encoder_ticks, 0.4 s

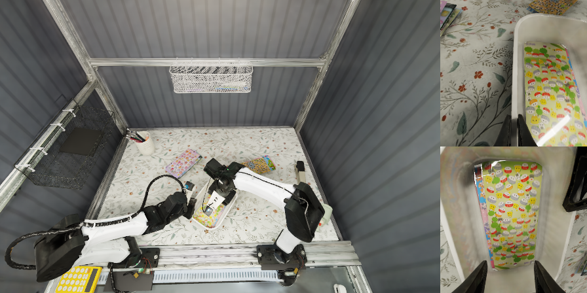R joints 48 93 71 -56 -5 -97, 208 -46 107, 5 22 -97, 56 80 21, 52. L joints -55 70 24 4 -13 -19, 215 68 66, 60 -46 -65, -53 -84 10, 6. Camera -126 -47 876, 64 -1 -77, -2 -100 0
2595,3106,2857,1407,1987,944,52,1424,2841,2317,2095,1896,1833,6

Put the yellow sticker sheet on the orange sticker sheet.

2630,3168,2821,1425,2058,1000,56,1424,2841,2317,2095,1896,1833,0
